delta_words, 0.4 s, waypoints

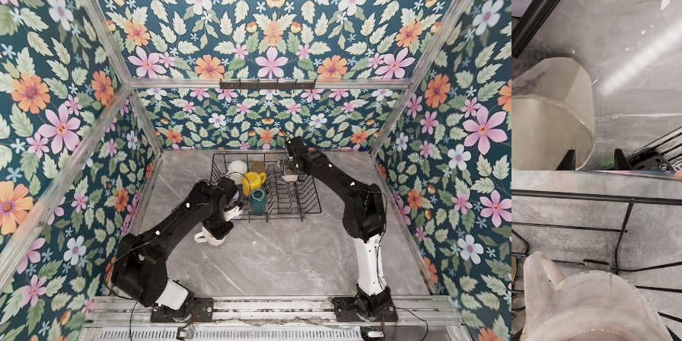R 164 772 644, -4 82 57, 100 -1 9, 80. L -128 771 338, -1 100 -4, 73 -1 -68, 30. Camera 899, 0 77 63, 100 0 0

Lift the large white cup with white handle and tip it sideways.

R right 1 down 30 near 1 tipnear 1 close 42 L right 4 down 30 away 7 tipaway 2 tipright 1 open 1
